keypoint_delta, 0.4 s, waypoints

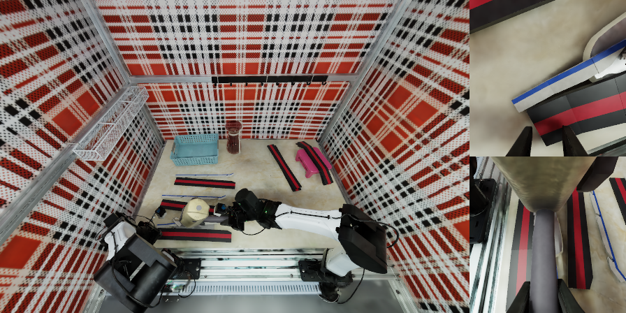R -52 691 213, -77 64 2, 4 1 100, 24. L -363 770 178, 10 96 26, 89 3 -45, 29. Camera 798, 0 77 64, 100 0 0

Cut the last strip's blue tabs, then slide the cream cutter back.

R500496499499498525498498478 L494496523535489492546491523
